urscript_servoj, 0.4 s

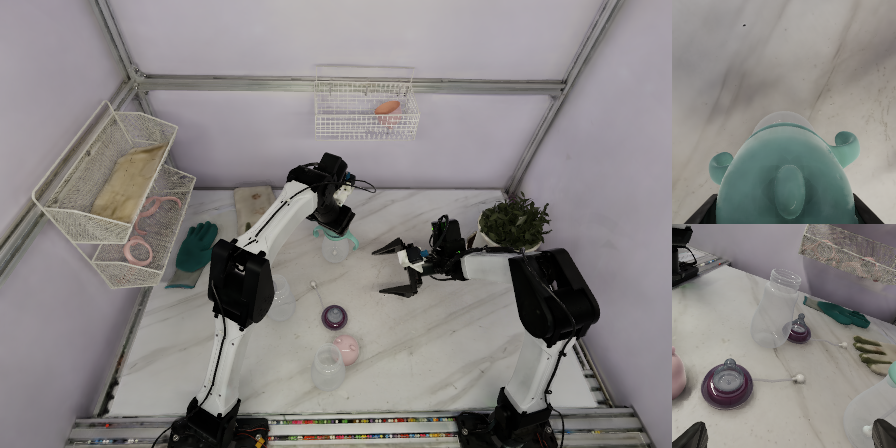R joints 13 108 57 4 -77 -66, 330 -56 129, -8 98 -18, 94 13 31, 92. L joints -28 126 125 -64 2 5, 462 57 159, 34 -22 -91, -55 -84 0, 66. Camera -143 82 870, 65 -3 -76, -2 -100 2
servoj([0.2206, 1.8895, 0.9888, 0.0700, -1.3428, -1.1460]) # right
rq_move(2) # right
servoj([-0.4853, 2.2056, 2.1736, -1.1139, 0.0368, 0.0879]) # left
rq_move(75) # left

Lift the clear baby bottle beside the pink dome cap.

rq_move(0) # right
servoj([-0.4837, 2.2152, 2.1873, -1.1371, 0.0385, 0.0877]) # left
rq_move(9) # left
